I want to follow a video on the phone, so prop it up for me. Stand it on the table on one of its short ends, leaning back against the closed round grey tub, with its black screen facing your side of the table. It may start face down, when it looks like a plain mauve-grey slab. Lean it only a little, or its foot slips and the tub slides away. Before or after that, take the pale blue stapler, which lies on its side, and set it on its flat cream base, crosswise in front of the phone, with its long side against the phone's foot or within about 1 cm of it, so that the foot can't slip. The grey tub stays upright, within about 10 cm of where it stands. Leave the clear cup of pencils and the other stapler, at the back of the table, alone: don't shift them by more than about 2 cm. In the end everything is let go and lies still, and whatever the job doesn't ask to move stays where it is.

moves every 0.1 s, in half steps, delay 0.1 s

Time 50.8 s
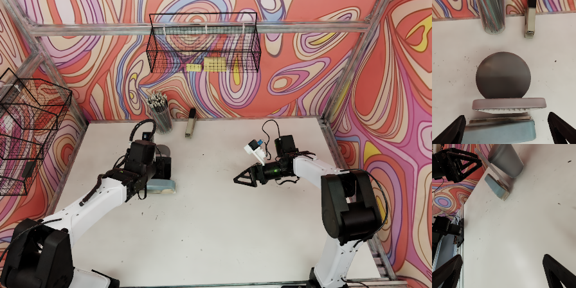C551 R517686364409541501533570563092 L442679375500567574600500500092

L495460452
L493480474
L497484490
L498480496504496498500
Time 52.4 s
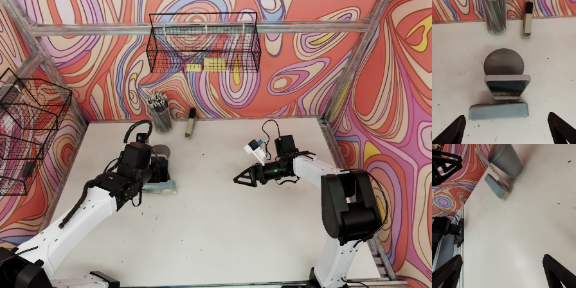C551 R517686364409541501533570563092 L442671367499567574600500502092

hold
hold
hold
hold
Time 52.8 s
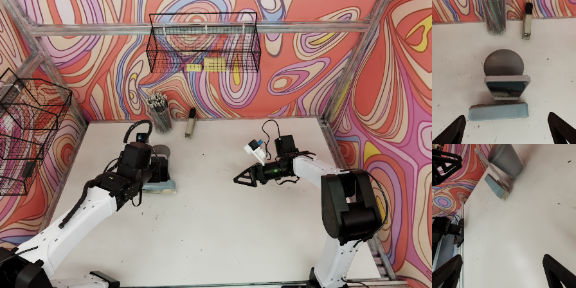C551 R517686364409541501533570563092 L442671367499567575600500502092

hold
hold
hold
hold
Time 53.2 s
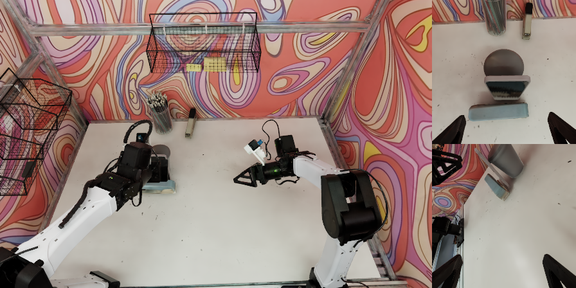C551 R517686364409541501533570563092 L442671367499567575600500502092

hold
hold
hold
hold
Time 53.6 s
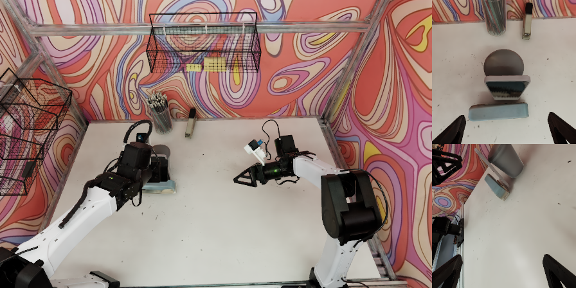C551 R517686364409541501533570563092 L442671367499567575600500502092

done
